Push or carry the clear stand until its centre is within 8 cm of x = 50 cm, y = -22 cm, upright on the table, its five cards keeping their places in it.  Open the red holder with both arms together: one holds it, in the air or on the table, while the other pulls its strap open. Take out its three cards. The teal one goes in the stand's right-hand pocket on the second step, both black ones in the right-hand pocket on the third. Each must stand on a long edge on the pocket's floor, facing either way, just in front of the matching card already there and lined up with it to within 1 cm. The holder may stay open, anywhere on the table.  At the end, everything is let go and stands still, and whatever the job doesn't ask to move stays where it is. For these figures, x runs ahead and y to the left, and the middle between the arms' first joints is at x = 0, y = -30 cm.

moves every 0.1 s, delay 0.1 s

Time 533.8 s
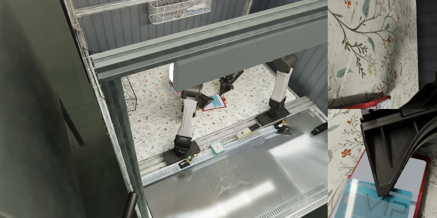C553 R586784496434559455446504584000 L577784488566531568532406513012

R501492497497500504500 L499502501
R505497496 L499502501
R507500497 L499502501
R507503497498501498500 L499502501
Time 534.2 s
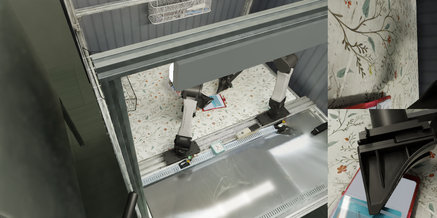C553 R583780496429553453445500583000 L577784488566531568532406513012

R507504496499500497500 L499502501
R505504496 L499502501
R503503498 L499502501
R502502500 L499502501
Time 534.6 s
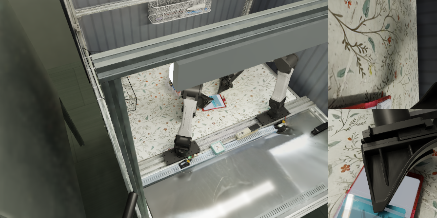C553 R585780495430554452445502583000 L577784488566531568532406513012

R501502501 L499502501
R501502501 L499502501
L499502501
L499502501
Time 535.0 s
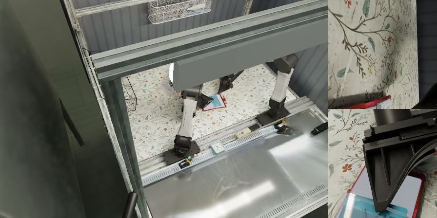C553 R585780495431554452444502583000 L577784488566531568532406513012

L499502501
R501505500499500498500 L499502501
R502509498498500498500 L499502501
R502513497496500497500 L499502501
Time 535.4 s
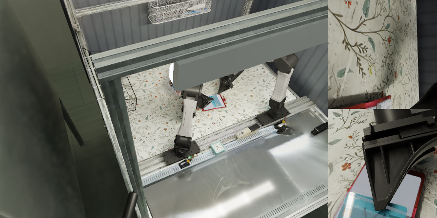C553 R585780495431555453445502583000 L577784488566531568532406513012

R503516496495500496500 L499502501
R503519496495500495500 L499502501
R503517496495500496500 L499502501
R503515497496500496500 L499502501
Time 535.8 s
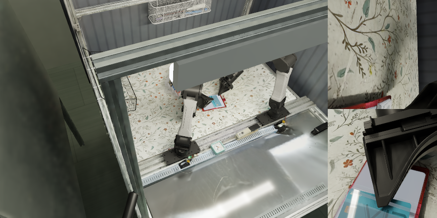C553 R586783495432555451445506583000 L577784488566531568532406513012

R503515497496500496500 L499502501
R503515497496500496500 L499502501
R503516497495500496500 L499502501
R502514497496500496500 L499502501
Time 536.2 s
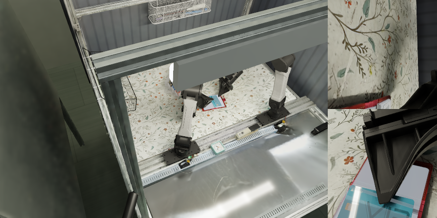C553 R586785494433555450445508583000 L577784488566531568532406513011

R502514497496500496500 L499502501
R503514498497500496500 L499502501
R503514498497501496500 L499502501
R503514499497501495500 L499502501
R503514498497501495500 L499501501
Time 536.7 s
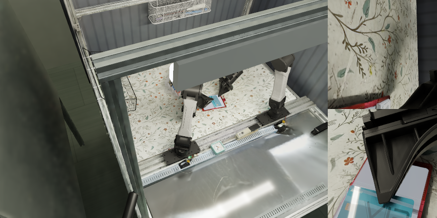C553 R586785494432554450445509583000 L577784488566531569532406513011

R503513499498500496500 L499502501
R503512498499500495500 L499502501
R503512498499500495500 L499502501
R503512498499500495500 L499502501
R503512498499500495500 L499502501
R503512498499500495500 L499502501
R503512498499500496500 L499502501
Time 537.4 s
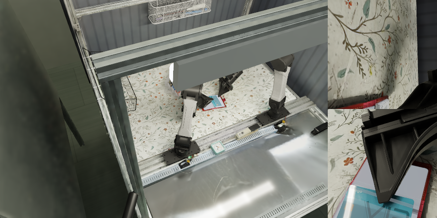C553 R586786494432553449445510583000 L577784488566531569531406513010

R503512498499500496500 L499502501
R503512498499500496500 L499502501
R503512498499500496500 L499502501
R503511498500500496500 L499501501500499501490
R503509499500500496500 L499501501500499501490
R503509499500500496500 L500496503
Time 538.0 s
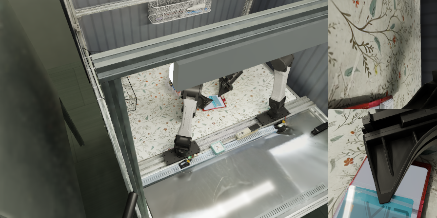C553 R586786494432553449445510583000 L577785488565533568532407515001

R503509499500500496500 L500495503
R503509499500500496500 L497494502502500498500
R503509499500500496500 L493493502503500496499
R503509498500500496500 L489492500504500495499
R503509499500500496500 L487491498504500494499
R503509499500500496500 L482490498504499494499
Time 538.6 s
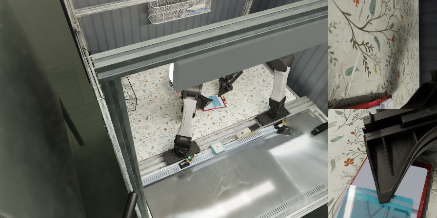C553 R586786494432552448445510583000 L576784487567531568530406514001

R504509500500501496500 L480490499504499495499
R504509501501501496500 L478489501504498496500
R505508501501501496500 L477488503504498497500
R505508502501501496500 L477487504505497497500
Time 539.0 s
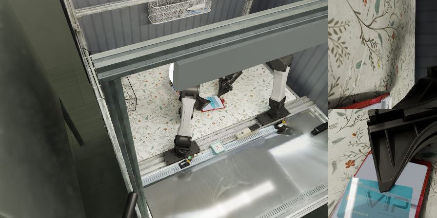C553 R585786493432552448444510582000 L573784484569529566526405515001

R505508502501501496500 L479486506506497498500
R505507502501501496500 L481485507507497498500
R506507502501501495500 L482483508507496499500
R506507502501501495500 L481482508507496499500
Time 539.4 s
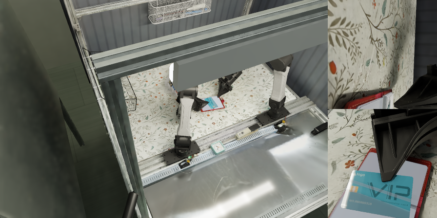C553 R585786493432552448444510582000 L569784483570529565524404516001

R506507502501501496500 L481481509508496500500
R506507502501501496500 L482480511508496500500
R506507502501501496500 L485480513509495501500
R505506501501501496500 L488479515510495501500
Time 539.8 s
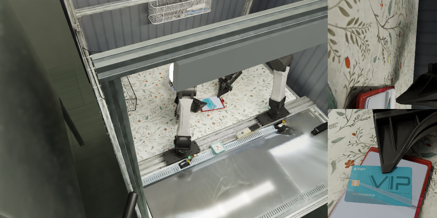C553 R585786493432552448444510582000 L566785481570530564524405519001

R505506501501501496500 L490478516511495501500
R505506501501501496500 L491477517511496500500
R505506501501501496500 L491477517512496500500
R505506501501501496500 L491477517512496500500
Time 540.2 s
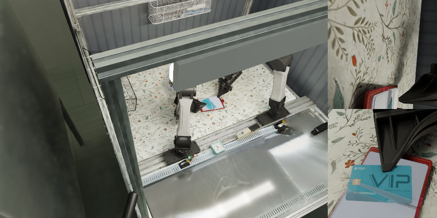C553 R585786493432552448444510582000 L566785481570531564524405520001

R505506501501501496500 L492477517512496500500
R506506501501501496500 L493479516511496500500
R506506501501501496500 L496481514510497500500
R506506501501501496500 L497485512509497500500
